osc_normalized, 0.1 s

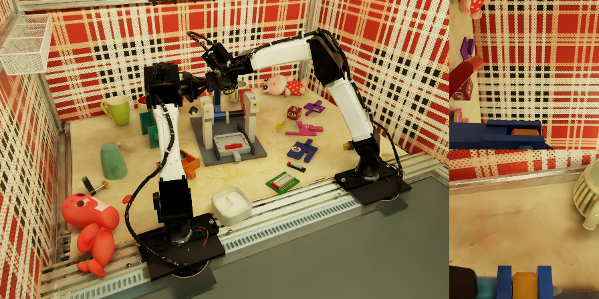R 494 -4 176, 84 -14 -53, -15 -99 1, 60. L 522 27 175, 9 -100 0, -2 0 100, 13. Camera -517 394 640, 75 -32 -58, -39 -92 0

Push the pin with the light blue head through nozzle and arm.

[0.000, 0.000, 0.000, 0.000, 0.000, 0.000, -0.29, 0.008, 0.012, 0.002, 0.000, -0.002, 0.002, 1.00]
